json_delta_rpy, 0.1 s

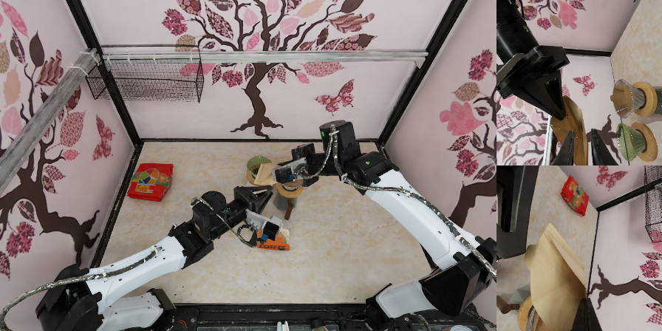R 326 -42 327, 45 71 -54, 62 19 76, 1. L 255 4 296, 61 -79 -6, -10 0 -100, 14. Camera -152 57 885, 65 0 -76, 0 -100 0

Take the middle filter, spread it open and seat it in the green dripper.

{"right": {"grip": 0.00}, "left": {"position": {"x": 2.0, "y": 1.1, "z": -0.2}, "rotation": {"roll": 0.5, "pitch": 1.8, "yaw": 2.9}}}
